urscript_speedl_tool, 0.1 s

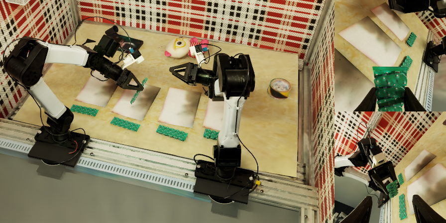R 26 884 1020, -97 1 26, 16 79 60, 58. L -110 933 991, 81 57 -13, 24 -53 -81, 36. Camera 1068, 0 73 68, 100 0 0

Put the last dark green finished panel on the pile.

speedl(in_tool([0.000, 0.000, 0.000, 0.00, 0.00, 0.00]), a=5) # right
rq_move(85) # right
speedl(in_tool([0.125, -0.013, 0.017, -0.46, 0.43, -0.30]), a=5) # left
rq_move(183) # left
